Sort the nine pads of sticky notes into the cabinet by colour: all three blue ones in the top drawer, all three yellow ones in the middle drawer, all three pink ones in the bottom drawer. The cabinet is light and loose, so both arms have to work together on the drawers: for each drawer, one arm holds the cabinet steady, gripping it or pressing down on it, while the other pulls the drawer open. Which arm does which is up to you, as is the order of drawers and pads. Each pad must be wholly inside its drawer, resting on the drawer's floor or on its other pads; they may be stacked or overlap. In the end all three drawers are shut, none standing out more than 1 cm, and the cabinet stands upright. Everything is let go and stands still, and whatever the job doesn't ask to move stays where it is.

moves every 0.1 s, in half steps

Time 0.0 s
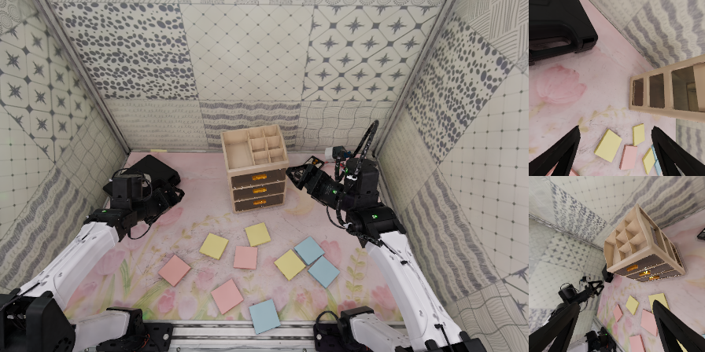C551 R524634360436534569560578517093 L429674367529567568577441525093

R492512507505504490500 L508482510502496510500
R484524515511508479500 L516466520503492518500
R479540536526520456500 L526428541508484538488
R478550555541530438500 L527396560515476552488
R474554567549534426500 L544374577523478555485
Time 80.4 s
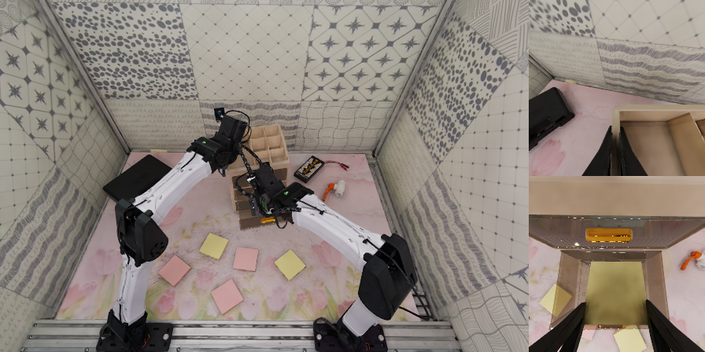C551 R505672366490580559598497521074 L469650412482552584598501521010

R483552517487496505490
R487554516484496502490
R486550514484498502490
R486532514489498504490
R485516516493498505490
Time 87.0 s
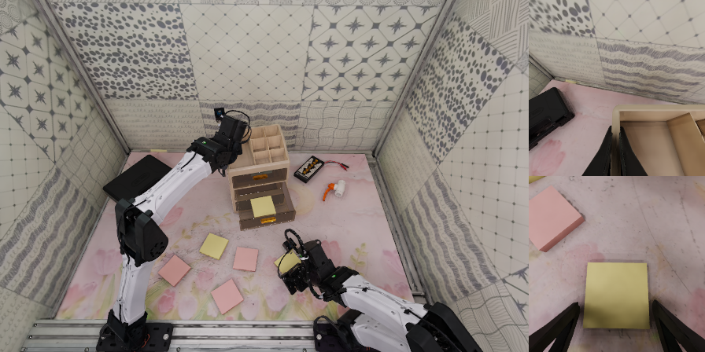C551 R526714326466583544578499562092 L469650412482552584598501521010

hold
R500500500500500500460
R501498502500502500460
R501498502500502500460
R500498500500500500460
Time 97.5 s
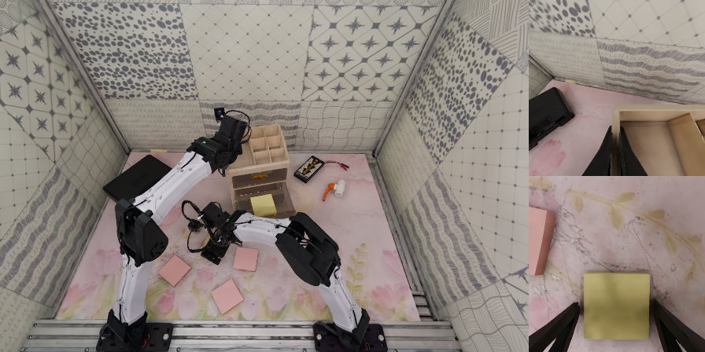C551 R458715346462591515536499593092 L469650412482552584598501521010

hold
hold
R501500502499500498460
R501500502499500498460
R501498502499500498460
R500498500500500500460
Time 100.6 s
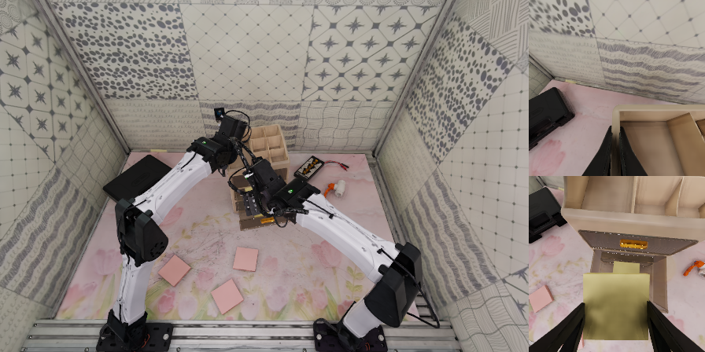C551 R500660361482579559596500530074 L469650412482552584598501521010

R520560565505520502490
R509556535501512502490
R501550521499508503490
R498546511496504501490
R497550510492502501490
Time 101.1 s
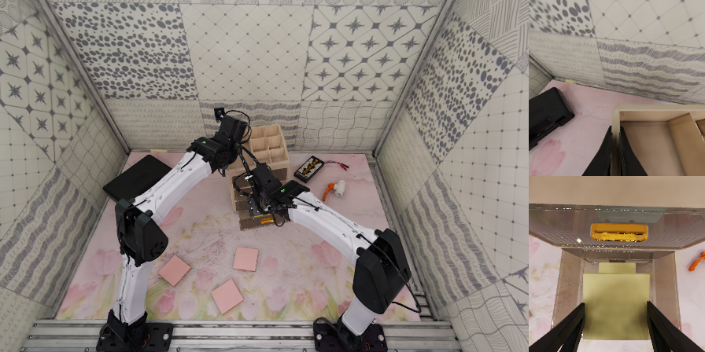C551 R503675366489583555597498523074 L469650412482552584598501521010

R497548510490502502490
R500544511488502502490
R500532511490502502490
R499524513494502500490
R495508510
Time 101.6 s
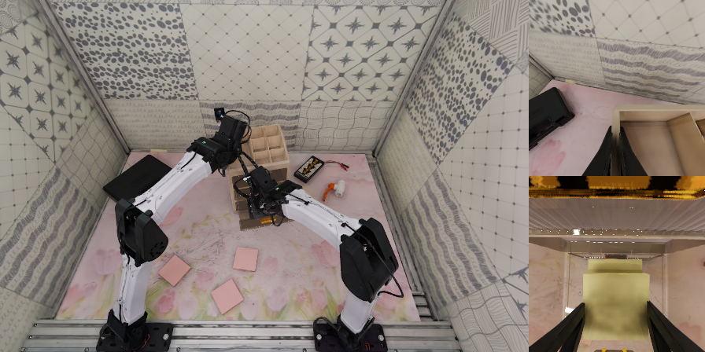C551 R503685368491588547598498522074 L469650412482552584598501521010

R496494508
R497490503
R499488503
R497488503
R497488503
R497488503
R499488503
R500490504
R499490503
R499490503
R497490503
R499490503
R499492503
R501494502
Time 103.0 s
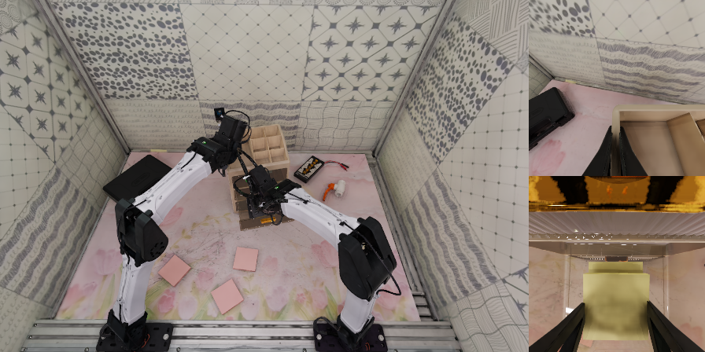C551 R503685369491588547598498522074 L469650412482552584598501520010

R501494502
R500496500
R500496500
R500496500
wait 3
R502504499
R502504499
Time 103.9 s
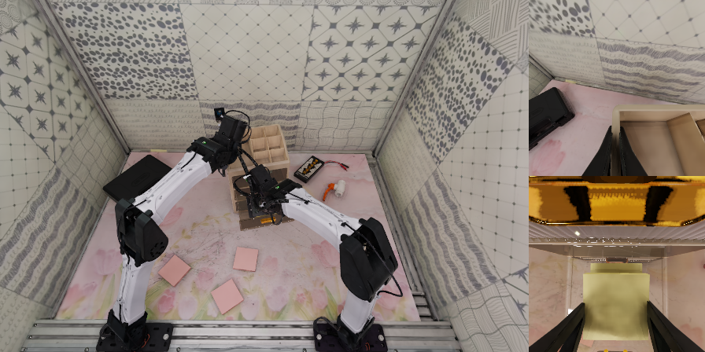C551 R502684369490587548598499522074 L469650412482552584598501520010

R501504497498500501520
R501502497498500501520
R503490490498500501518
R504478483
R507452478500502500500
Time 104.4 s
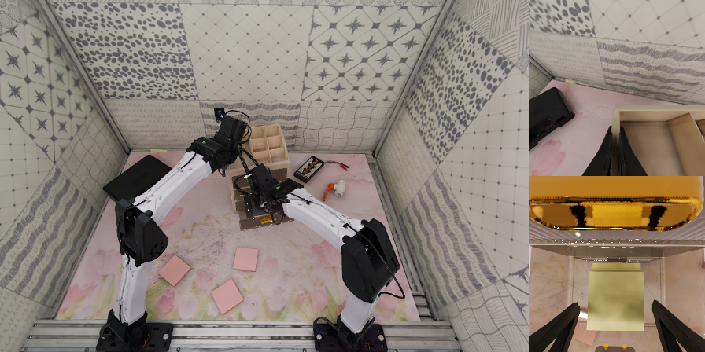C551 R503682369490587549598499522092 L469650412482552584598501520010

R510432475504502499500
R513400482527506505500
R514378486549508511500
R526394467567514518500
R534420455577520522500
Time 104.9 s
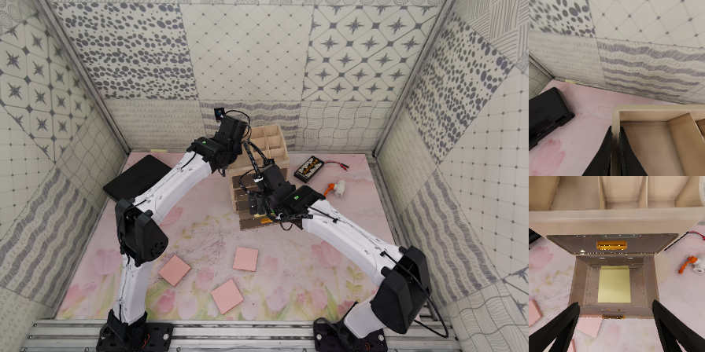C551 R506663364485574565598501521092 L469650412482552584598501520010

R508482431576512525500
R474516420575504529500
R467562446562498522500
R480586480551500515500
R493570526536506510500
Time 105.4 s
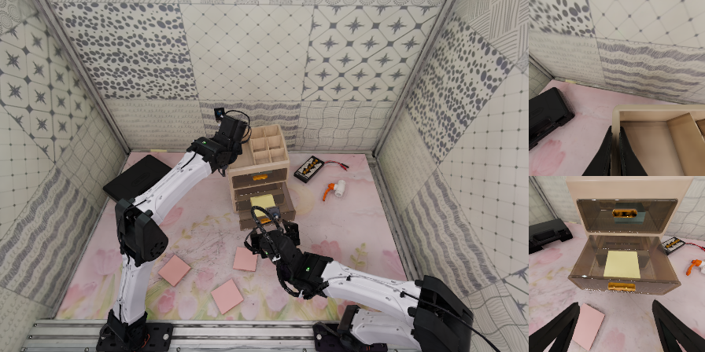C551 R506676345476546586596500526092 L469650412482552584598501520010

R493550550527506505500
R480508567520502507500
R477490570515500507500
R472488583508498505500
R462488598506496504500
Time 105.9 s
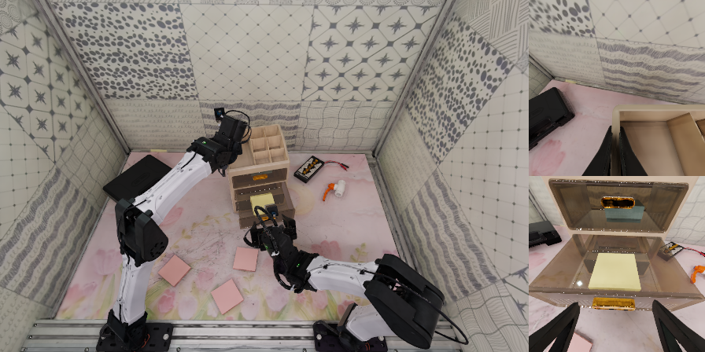C551 R506684358481538590597497522092 L469650412482552584598501520010

R460490615504496505500
R462492619504496505500
R466494607504496505500
R468496591
R474498567503496503500
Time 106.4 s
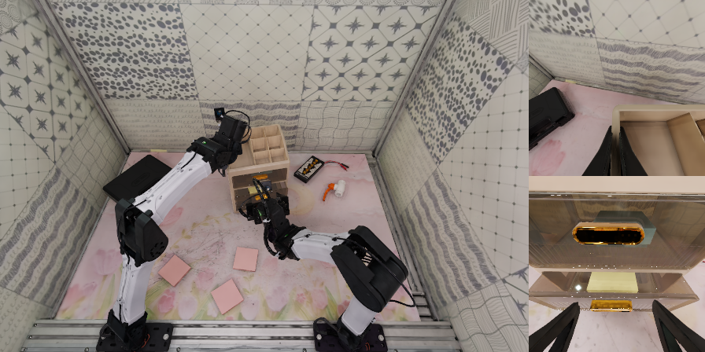C551 R502683379482537591598498521092 L469650412482552584598501520010

R477500553
R480502533
R484504521
R487508511
R489508511
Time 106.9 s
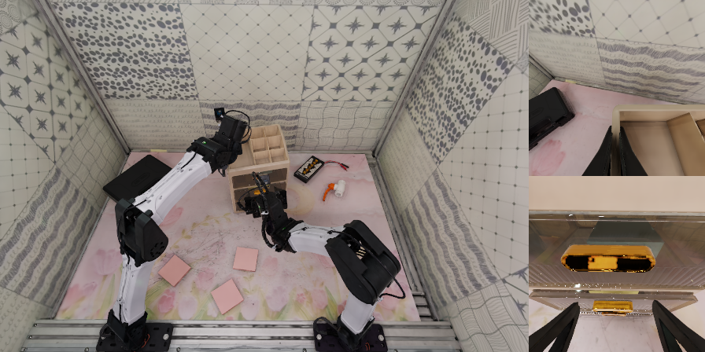C551 R500682383481536591598498521092 L469650412482552584598501520010

R489508511
R493508509
R495504504
hold
hold
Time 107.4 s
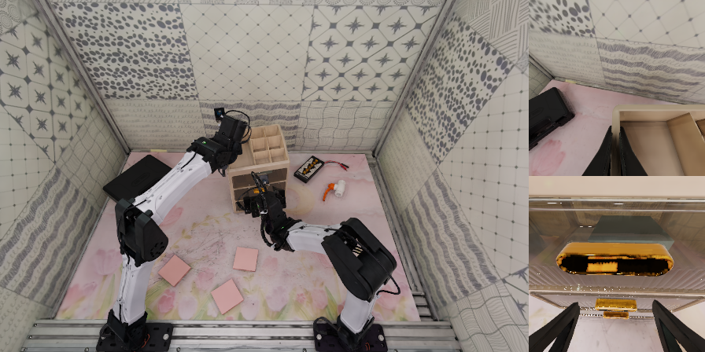C551 R499683384480536591597498522092 L469650412482552584598501520010

hold
R502500489
R506500476
R506512459504502505500
R509524445509502507500
R509568450503502503481
R507602467500500500481
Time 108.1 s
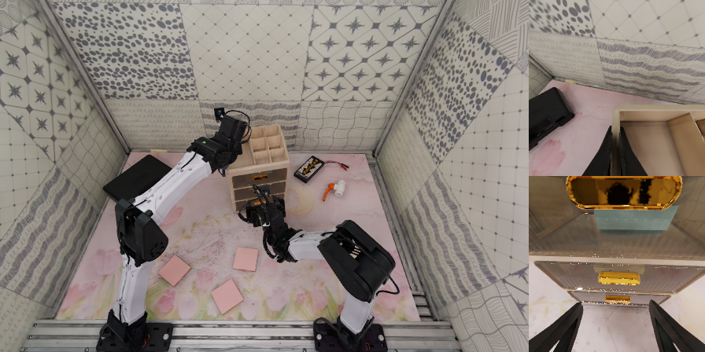C551 R500690378478535591597498524079 L469650412482552584598501520010

R507594506497504499488
R505578526495504498500
R503524535501506502500
R497486544507504508500
R495484527507502506500
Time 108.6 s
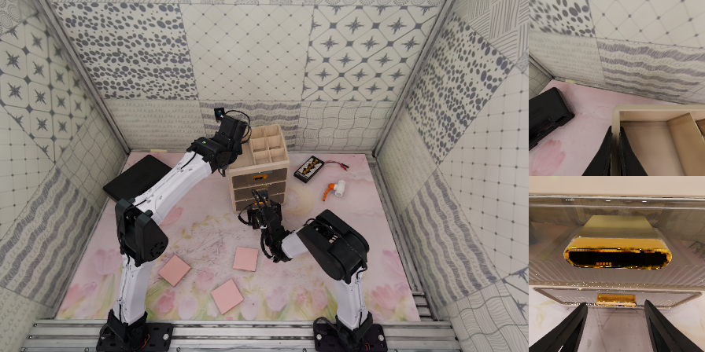C551 R499701383480536591598498522073 L469650412482552584598501520010

R499498509
R502510495
R502510495
R502508495
R502508495
R502508495
R502508495
R504508494
R505508496
R505508496
R502508495
R503508497
